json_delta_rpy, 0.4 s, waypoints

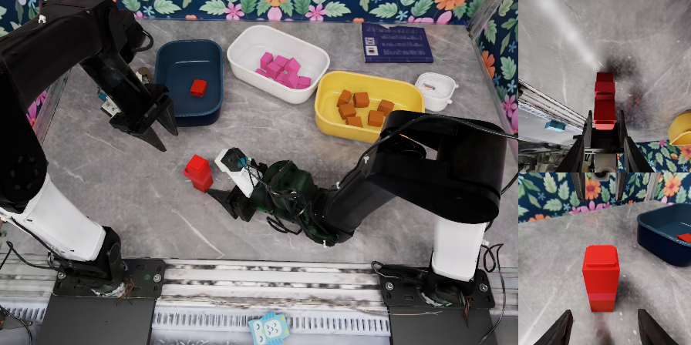R 187 107 65, 45 84 -31, 88 -47 -1, 61. L 235 209 143, -20 -38 -90, 89 -46 0, 39. Camera -133 20 693, 48 2 -88, 3 -100 0

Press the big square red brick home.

{"right": {"position": {"x": -3.0, "y": -2.1, "z": 2.7}, "rotation": {"roll": -0.7, "pitch": -0.1, "yaw": 0.0}, "grip": 0.65}, "left": {"rotation": {"roll": -0.1, "pitch": 0.0, "yaw": 0.1}, "grip": 0.42}}
